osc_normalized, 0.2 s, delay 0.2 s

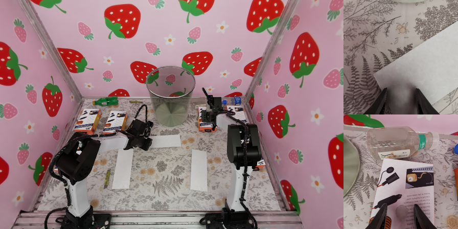R 543 -274 73, 66 5 -75, 7 -100 -1, 41. L 392 81 19, 44 -25 -86, -49 -87 0, 42. Camera -116 -57 885, 63 0 -77, -1 -100 0

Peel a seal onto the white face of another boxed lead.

[-0.235, 0.264, -0.085, 0.006, -0.029, 0.075, 0.12, 0.000, 0.000, 0.000, 0.000, 0.000, 0.000, 0.11]
